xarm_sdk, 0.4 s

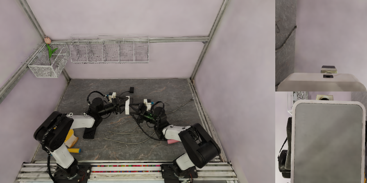R 296 -33 198, 44 90 -1, -2 0 -100, 91. L 358 2 189, 42 -90 -4, 3 -3 100, 69. Camera -121 -73 878, 64 0 -77, 0 -100 -1
right.set_servo_cartesian([295.7, -32.7, 198.2, -90.5, 1.0, -26.1])
right.set_gripper_position(841)
left.set_servo_cartesian([358.3, 1.7, 188.6, 92.5, 1.0, 25.1])
left.set_gripper_position(636)

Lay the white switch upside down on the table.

right.set_servo_cartesian([266.9, -86.9, 194.5, -90.8, 1.1, -25.5])
right.set_gripper_position(848)
left.set_servo_cartesian([351.0, 22.6, 185.9, 110.6, -4.8, 32.5])
left.set_gripper_position(261)
